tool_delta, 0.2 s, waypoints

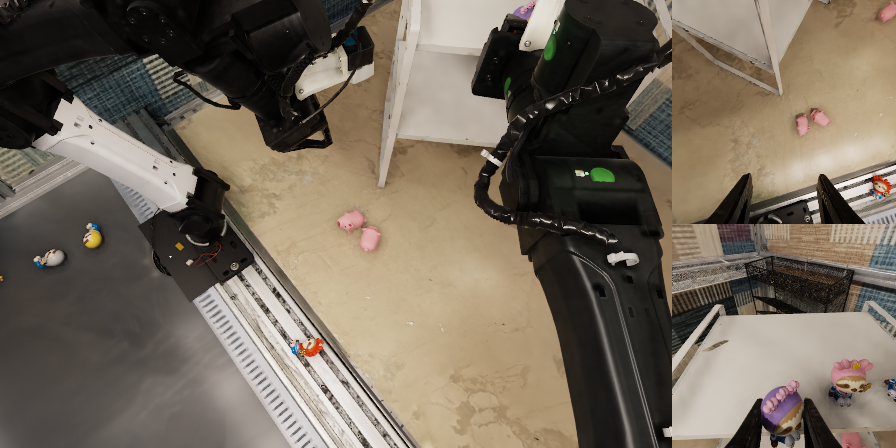R 201 327 384, 15 22 96, 99 3 -16, 30. L -24 441 343, 47 86 20, 35 2 -93, 44. Camera 700, 0 91 42, 100 0 0

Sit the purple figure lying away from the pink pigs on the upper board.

R532497496502512500496 L504503494497504501500
